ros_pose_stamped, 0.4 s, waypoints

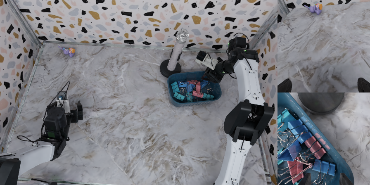R 539 -311 94, 27 35 -90, 87 -49 7, 37. L 358 303 77, 88 16 -45, 12 -99 -11, 91. Camera 24 -8 873, 46 1 -89, 6 -100 2
right_pose: {position: {x: 0.5389, y: -0.3108, z: 0.0943}, orientation: {x: -0.838, y: -0.496, z: -0.210, w: 0.084}}
right_gripper: {position: 0.0374}
left_pose: {position: {x: 0.3584, y: 0.3035, z: 0.0766}, orientation: {x: -0.851, y: -0.021, z: -0.519, w: 0.079}}
left_gripper: {position: 0.0912}

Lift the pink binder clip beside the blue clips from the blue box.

right_pose: {position: {x: 0.5162, y: -0.2980, z: 0.0763}, orientation: {x: -0.828, y: -0.513, z: -0.186, w: 0.133}}
right_gripper: {position: 0.0372}
